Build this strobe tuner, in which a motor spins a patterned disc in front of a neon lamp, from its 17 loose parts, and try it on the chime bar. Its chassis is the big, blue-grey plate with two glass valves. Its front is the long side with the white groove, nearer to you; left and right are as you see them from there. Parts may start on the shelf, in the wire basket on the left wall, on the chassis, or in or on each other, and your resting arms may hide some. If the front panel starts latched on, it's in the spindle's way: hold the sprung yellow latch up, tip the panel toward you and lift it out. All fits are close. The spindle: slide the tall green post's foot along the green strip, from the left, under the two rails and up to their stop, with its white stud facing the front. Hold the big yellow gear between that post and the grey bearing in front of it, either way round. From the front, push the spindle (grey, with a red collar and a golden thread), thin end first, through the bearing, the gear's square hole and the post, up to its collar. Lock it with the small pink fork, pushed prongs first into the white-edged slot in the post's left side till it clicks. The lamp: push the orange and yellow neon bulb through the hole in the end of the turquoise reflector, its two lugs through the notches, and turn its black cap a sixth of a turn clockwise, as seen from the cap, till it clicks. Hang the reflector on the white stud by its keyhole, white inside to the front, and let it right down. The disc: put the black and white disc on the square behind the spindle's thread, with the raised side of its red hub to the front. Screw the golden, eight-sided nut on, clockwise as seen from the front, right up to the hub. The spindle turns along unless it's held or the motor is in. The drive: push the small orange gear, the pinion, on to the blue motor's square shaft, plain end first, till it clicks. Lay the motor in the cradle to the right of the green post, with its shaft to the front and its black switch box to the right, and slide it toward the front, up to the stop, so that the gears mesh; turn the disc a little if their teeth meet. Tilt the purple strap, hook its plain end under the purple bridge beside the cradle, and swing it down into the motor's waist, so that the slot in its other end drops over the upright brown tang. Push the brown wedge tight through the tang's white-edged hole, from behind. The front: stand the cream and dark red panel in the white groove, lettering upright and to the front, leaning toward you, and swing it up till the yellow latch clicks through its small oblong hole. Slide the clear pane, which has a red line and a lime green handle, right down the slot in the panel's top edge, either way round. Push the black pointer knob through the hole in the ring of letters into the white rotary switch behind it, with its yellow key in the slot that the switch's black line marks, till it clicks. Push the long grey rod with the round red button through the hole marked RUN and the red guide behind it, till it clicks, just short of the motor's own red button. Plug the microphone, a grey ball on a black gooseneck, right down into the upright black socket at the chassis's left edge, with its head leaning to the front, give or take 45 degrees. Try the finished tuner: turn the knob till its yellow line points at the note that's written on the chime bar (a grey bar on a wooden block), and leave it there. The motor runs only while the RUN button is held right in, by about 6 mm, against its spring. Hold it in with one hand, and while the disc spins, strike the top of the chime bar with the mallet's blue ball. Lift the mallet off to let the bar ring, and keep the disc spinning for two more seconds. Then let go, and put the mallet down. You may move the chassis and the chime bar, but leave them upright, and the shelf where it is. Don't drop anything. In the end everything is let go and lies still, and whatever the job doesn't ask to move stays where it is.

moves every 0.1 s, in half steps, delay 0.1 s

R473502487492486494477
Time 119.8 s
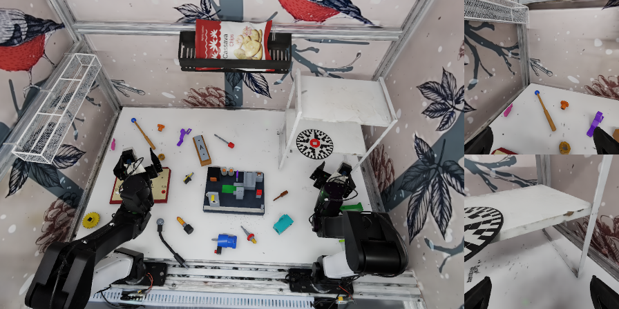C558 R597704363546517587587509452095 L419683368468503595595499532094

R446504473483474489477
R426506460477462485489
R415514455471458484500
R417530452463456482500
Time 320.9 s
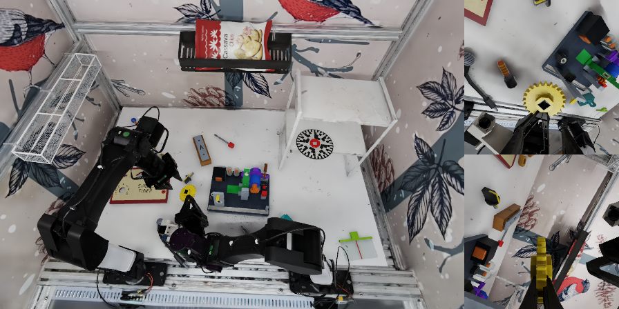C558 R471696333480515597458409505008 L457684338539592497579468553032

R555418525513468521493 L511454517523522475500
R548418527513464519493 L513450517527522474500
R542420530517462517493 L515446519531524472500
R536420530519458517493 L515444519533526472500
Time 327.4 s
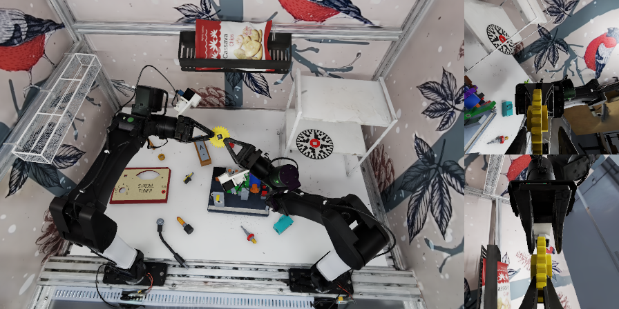C558 R496647355423455546517417447008 L488644357598520494514416448029

L499502510504496504500
L500502508
L500500504
hold
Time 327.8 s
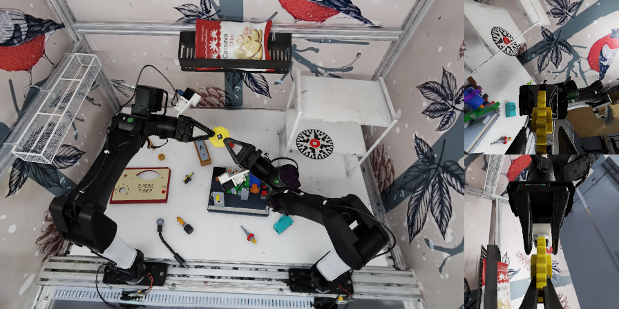C558 R496647355423455546517417447008 L487645358597522496517417447029

hold
hold
hold
hold
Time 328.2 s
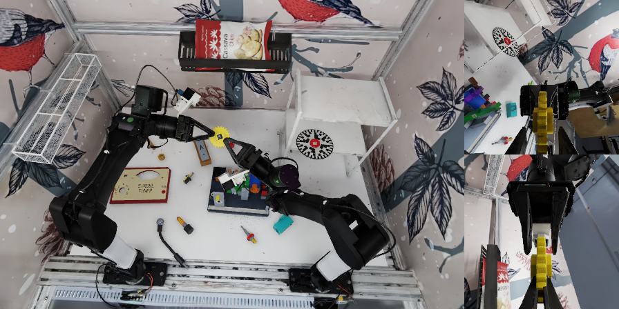C558 R496647355423455546517417447008 L487644358597522496517417446029

hold
L500502500498500500472
L500502500498500500472
L500502500498500500489
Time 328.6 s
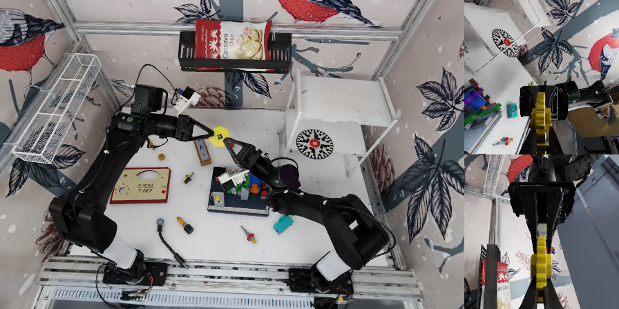C558 R496647355423455546517417447008 L487644358597522497517418446008

L500502500498500500494
L500502500498500500494
L500502500498500500494
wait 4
R500502500498500498514
R500502500498500498512
R500502500498500498510
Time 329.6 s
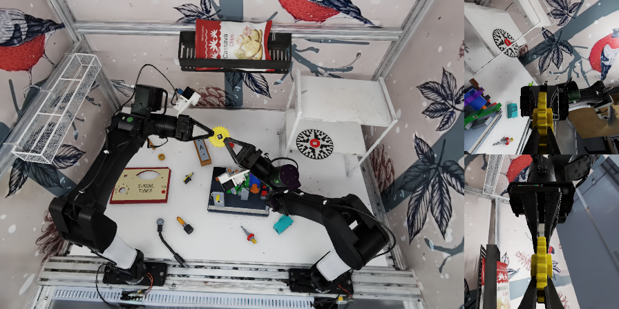C558 R496648356423456546516416448019 L487644358597523496517418446008

R502498498
R502494496
R504492496
R519504485
R537514474
R550524463
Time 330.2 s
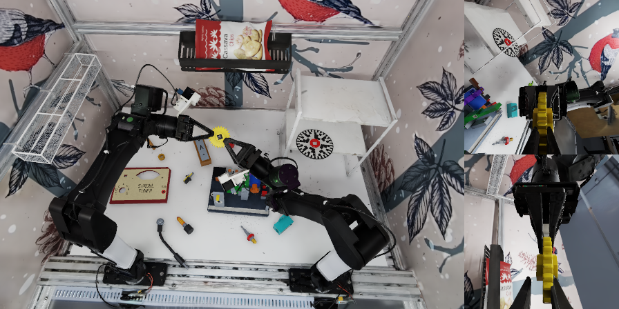C558 R498649355423457547515416449019 L487644358597523497517417446008

R556526459
R542534454488500509538
R527536446475500515538
R521536445463504522519
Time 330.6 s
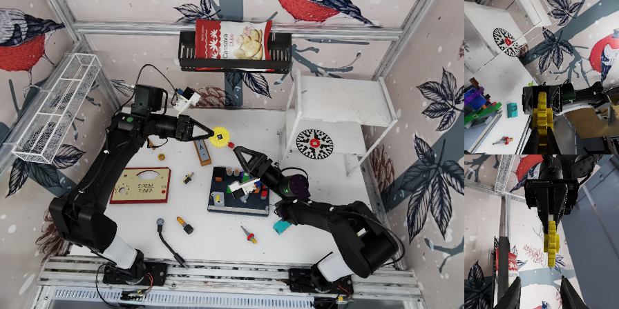C558 R505656350424460552514413453057 L487645358597523497517417447008

R521536449457508524500
R526542459453512525500
R528552466447514523500
R526560469445514523500
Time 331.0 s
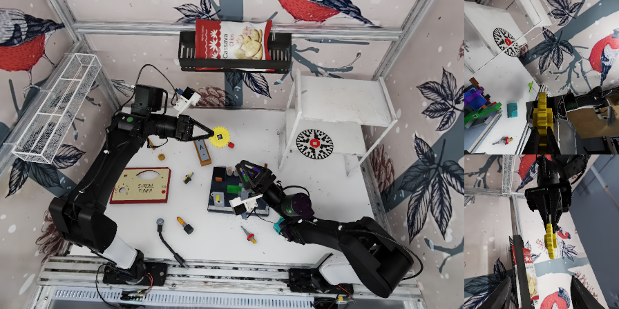C558 R507661341430463562523407471057 L487645358597523497517417447008

R526564469443514523500
R526566470441516521500
R528568470441516521500
R530570470441516519500
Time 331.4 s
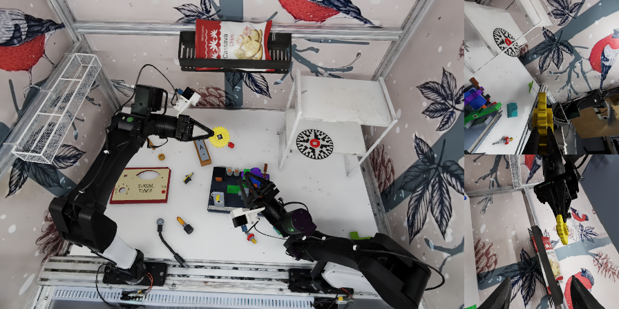C558 R510666333437472573533406493057 L487645358597523497517417447008

R530580470439516517500
R528586470439518515500
R528590468437518516500
R528594468437518514500
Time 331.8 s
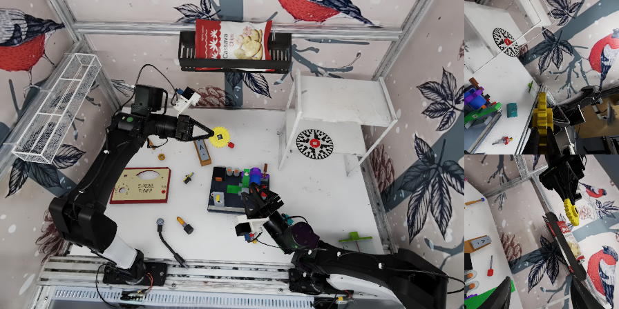C558 R513673326443486581543411515057 L487644358597523496517417446008

R530596468439518513500
R530598468439518511500
R528598466439518511500
R528592464441518511500
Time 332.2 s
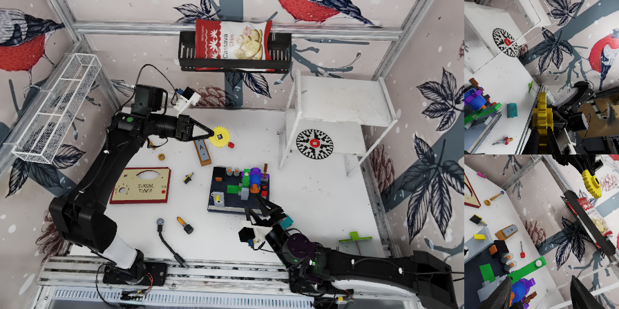C558 R517683320448506585551422536057 L487644358597522496517417446008

R526582465443520513500
R526578465443520515500
R528580464445520515500
R530582464445520517500
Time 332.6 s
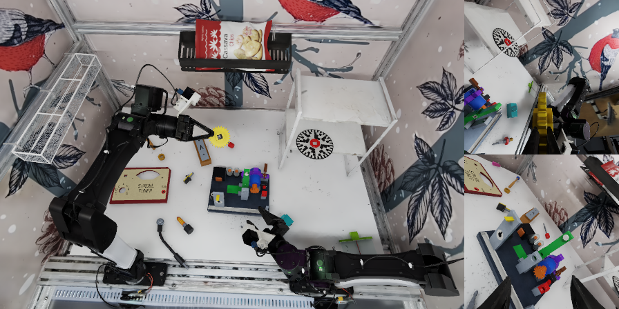C558 R519692313452524584560439552057 L487644358597522496517417446008

R530582462445520517500
R528582462445522517500
R526580463445522517500
R524580463445520517500
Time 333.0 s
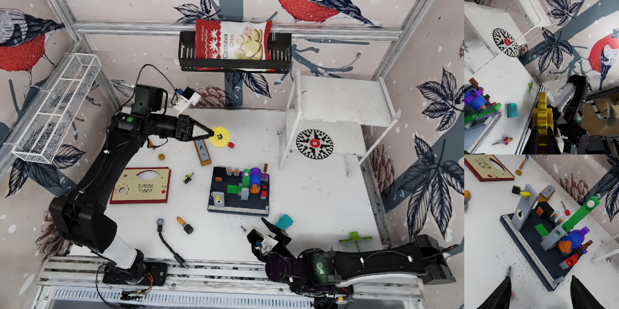C558 R521702308455541579569459560057 L487644358597522496517417446008

R522580461443518519500
R518576461445514517500
R514572465451512515500
R512570469457510510500
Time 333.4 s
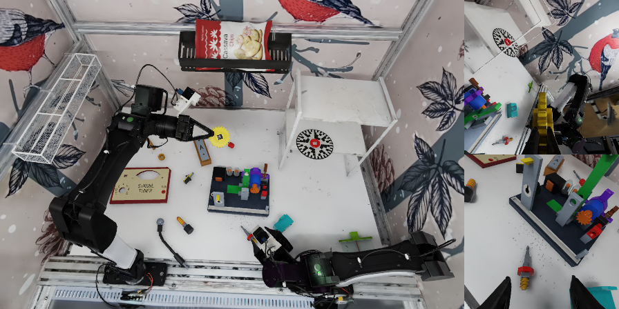C558 R523710303455554571577482562057 L487644358597522496517417446008

R513560477468506504500
R511556483474504499500
R509550489480504499500
R508548494482504499500
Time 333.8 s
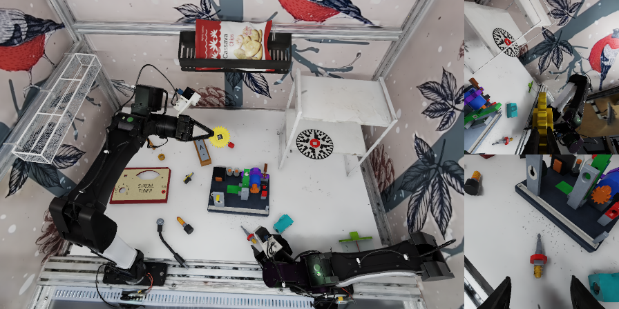C558 R523715301454561565579493561057 L487645358597522496517417446008

R504546494484502499500
R500542494484502501500
R500540492484502501500
R500538492484500501500
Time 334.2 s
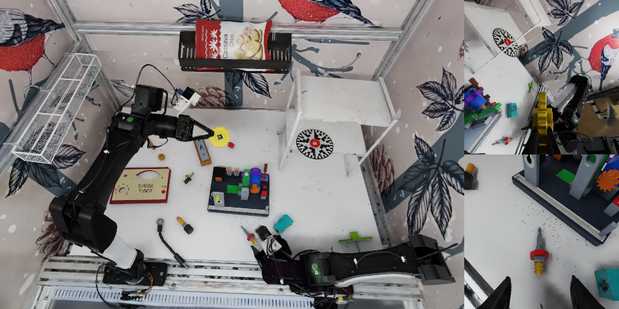C558 R523718301455563563580497560057 L487645358597522496517417446008

R502532494488500501500
R504528494492500498500
R504524494494498496500
R506522494494498496500
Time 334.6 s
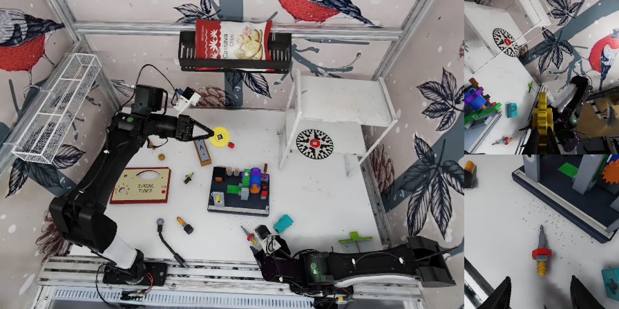C558 R523720301454565561580501560057 L487645358597522496517417446008

R506522494494498496500
R508522494496500496500
R506518496
R504512498
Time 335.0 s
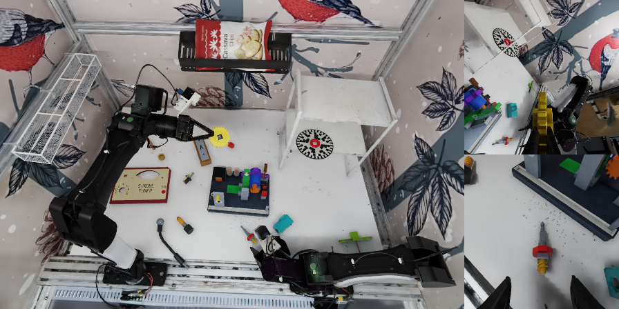C558 R523722301455566560580501560057 L487645358597522496517417446008

R502506498
hold
hold
hold
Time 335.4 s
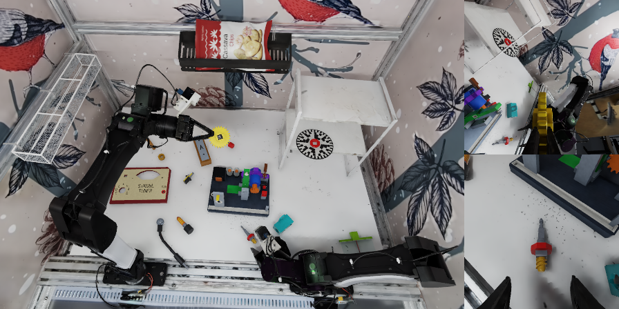C558 R523723301455567559580501560057 L487645358597522496517417446008

hold
R494510508502498498500
R489520515
R485522517
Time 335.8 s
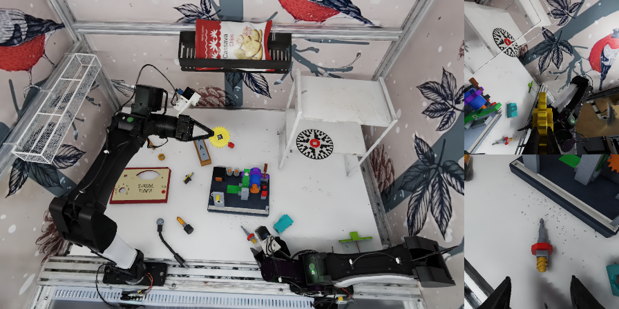C558 R523724301455567559580501559057 L487645358597522496517417446008

R483514517
R477504513502494504500
R477502513502494506500
R479506513502494504500
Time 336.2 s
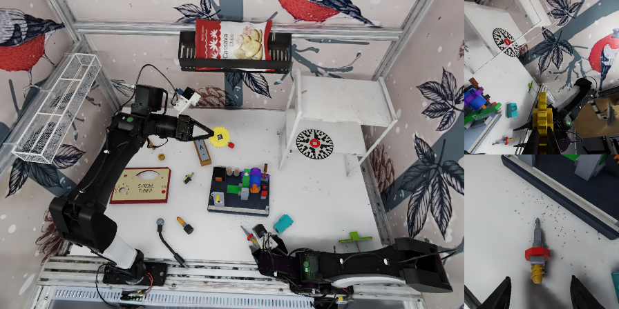C558 R522728304457568559581500559057 L487645358597522496517417446008

R481508513
R479506513
R477506513502496504500
R479504513502496504500
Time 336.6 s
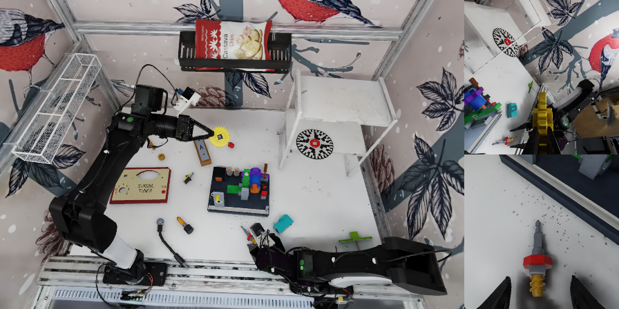C558 R521731306457568559581499559057 L487645358597522496517417446008

R481504513502496504500
R483496511502496506500
R484496509502496504500
R488494505502496502482
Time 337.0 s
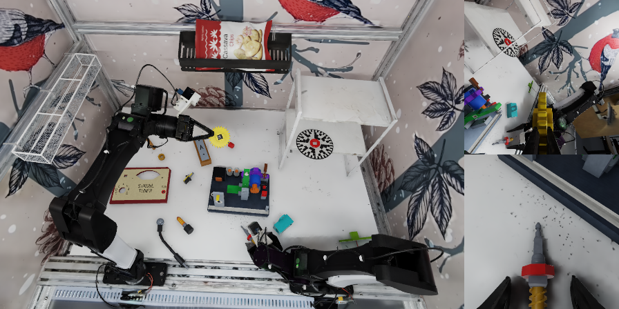C558 R519733307457568559580499559057 L487645358597522496517417446008

R492496504502496502482
R494496504502496500490
R494496504
R496496502
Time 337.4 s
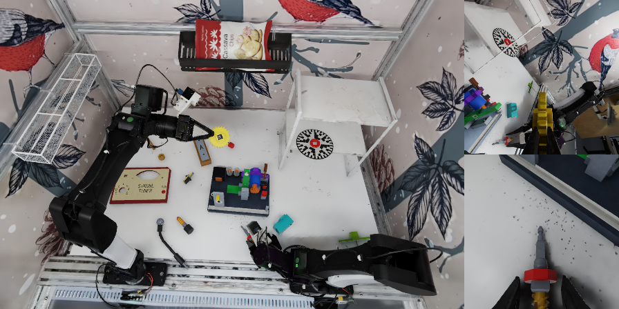C558 R519732307456568559580500560039 L487645358597522496517417446008

R496498500
hold
hold
R498498500500502502461
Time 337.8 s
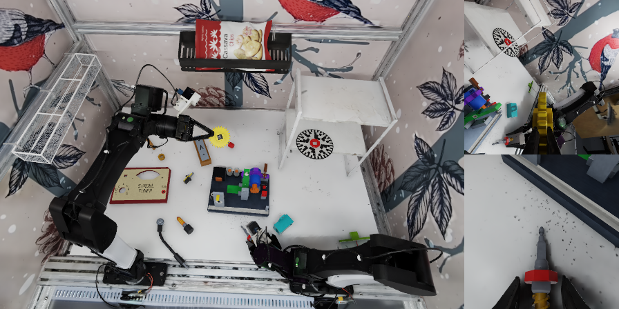C558 R518732307456568559579499561039 L487645358597522496517417446008

R498496500500502502461
R498496500500502502473
R498496500500502502473
R498496502500502502473
R498474502
R498452500
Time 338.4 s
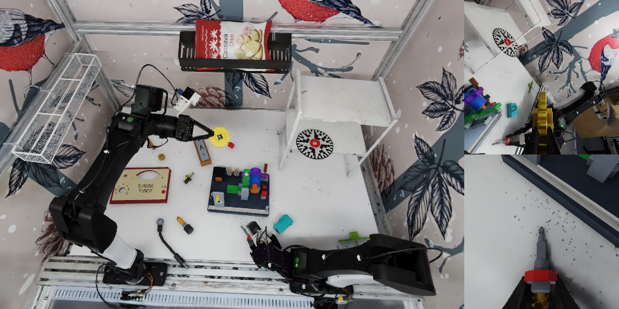C558 R519732307456568559579499561028 L487645358597522496517417446008

R496454500
R500472500
R510502497500500494490
R510508497500500492490
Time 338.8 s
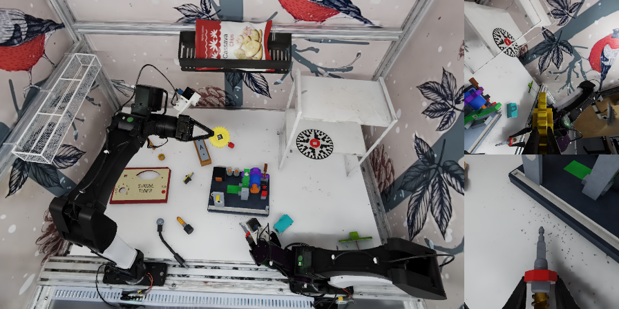C558 R518726308455567559580501561028 L487645358597522496517417446008

R504502500
hold
hold
R498496500
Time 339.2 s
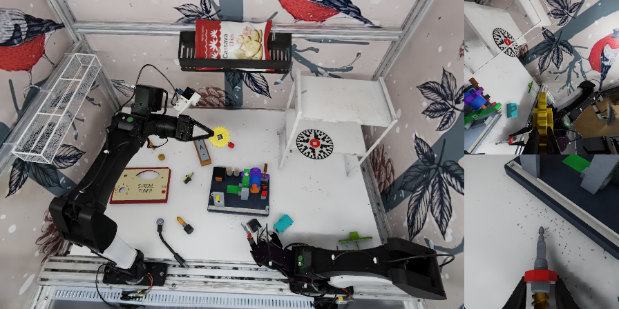C558 R518727307456568559579499561028 L487645358597522496517417446008

R498496500
R498496500
R498494502
R498494502
